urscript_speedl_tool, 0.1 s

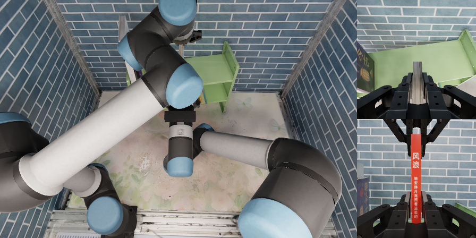R 1 530 489, 2 -19 98, 100 -2 -2, 13. L 2 434 605, 2 76 64, 100 -2 -2, 13. Camera 1000, -1 83 55, 100 2 0

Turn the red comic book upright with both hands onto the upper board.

speedl(in_tool([0.000, 0.000, 0.000, 0.00, 0.00, 0.00]), a=5) # right
rq_move(255) # right
speedl(in_tool([-0.002, -0.002, 0.003, -0.03, -0.02, -0.02]), a=5) # left
rq_move(128) # left
